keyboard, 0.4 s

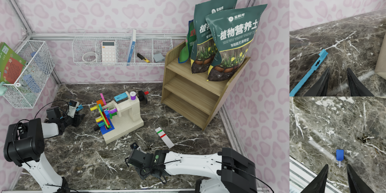R -12 821 253, -23 93 30, 79 0 61, 44. L -402 839 564, 31 55 78, 92 2 -38, 39. Camera 879, -1 77 64, 100 1 0

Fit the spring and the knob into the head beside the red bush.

L> a9 r1 w14 q6 l1
